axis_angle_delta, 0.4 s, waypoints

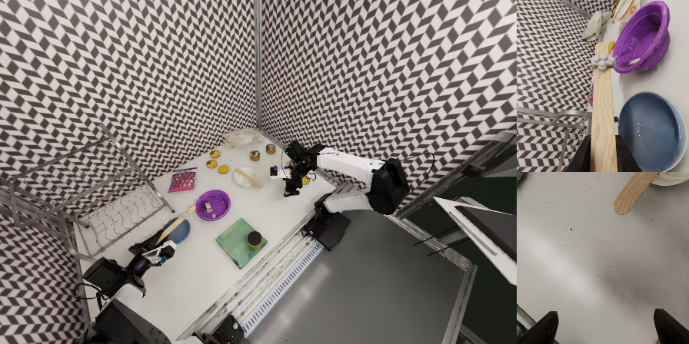R 204 -276 102, 27 25 -93, 66 -75 -1, 91. L 375 230 134, 51 -82 -24, -53 -8 -85, 19. Camera -33 141 765, 45 -45 -77, -71 -71 0

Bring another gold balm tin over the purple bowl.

right position: 4.4 -15.6 0.3; rotation: 0.53 -0.84 -0.08 30.6; gripper: 9.2
left position: 0.0 0.0 0.0; gripper: 0.0
